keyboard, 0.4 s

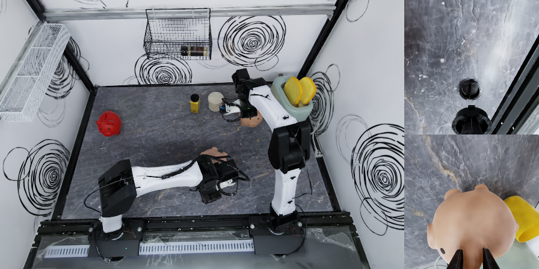R 200 765 571, 23 92 32, -9 -31 95, 22. L 22 833 224, 7 100 -1, 36 -4 -93, 1. Camera 915, 0 86 51, 100 0 0

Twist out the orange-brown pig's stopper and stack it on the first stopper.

R> f2 x22 L> a2 f4 x1
